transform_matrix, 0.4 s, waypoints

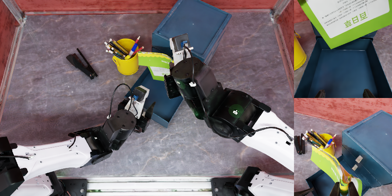R 301 -71 288, 83 24 -50, 31 -95 4, 9. L 265 7 124, 78 -50 -38, -53 -85 2, 45. Camera -18 0 822, 39 1 -92, -1 -100 -1
right matrix: 0.468 0.307 0.829 0.301 0.191 -0.951 0.244 -0.071 0.863 0.044 -0.504 0.288; gripper: 0.009
left matrix: 0.332 -0.534 0.777 0.265 -0.190 -0.845 -0.500 0.007 0.924 0.019 -0.382 0.124; gripper: 0.045

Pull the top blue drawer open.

right matrix: 0.271 0.490 0.828 0.319 0.250 -0.867 0.431 -0.080 0.929 0.090 -0.358 0.389; gripper: 0.005
left matrix: 0.304 -0.551 0.777 0.306 -0.208 -0.834 -0.510 -0.024 0.930 -0.007 -0.368 0.159; gripper: 0.038
